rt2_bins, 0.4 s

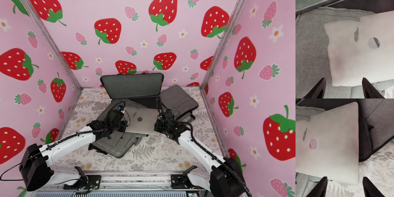R 286 -150 124, 52 29 -80, -12 -91 -40, 60. L 311 95 146, 63 -15 -76, -30 -95 -6, 59. Camera -92 -88 879, 63 1 -78, 0 -100 -2

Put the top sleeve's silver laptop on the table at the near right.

0 128 128 128 128 128 128 91 133 140 126 98 149 140 90
